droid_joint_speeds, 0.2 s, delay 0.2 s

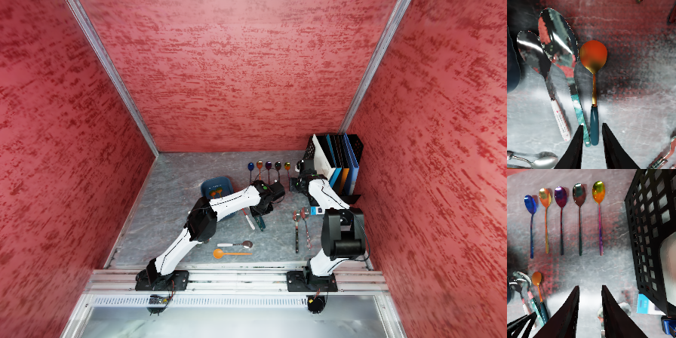R joints 2 93 66 -34 -7 6, 397 -269 125, 48 12 -87, 0 -99 -14, 29. L joints -56 142 129 -73 -9 -75, 292 -95 52, 17 4 -98, 32 -95 2, 23. Camera -131 -58 901, 64 -1 -77, 0 -100 1

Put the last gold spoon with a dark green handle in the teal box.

[0.00, 0.00, 0.00, 0.00, 0.00, 0.00, 0.68, 0.00, 0.01, -0.09, 0.11, 0.00, 0.00, 0.76]
